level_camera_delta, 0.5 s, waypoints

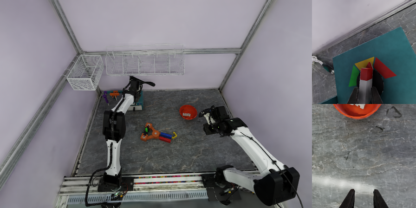R 322 728 380, -9 91 39, 98 0 21, 23. L -183 750 686, -19 74 65, 88 42 -22, 16. Camera 873, 0 78 63, 100 0 0

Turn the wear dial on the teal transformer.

R500500500500500500501 L506506502516464471496
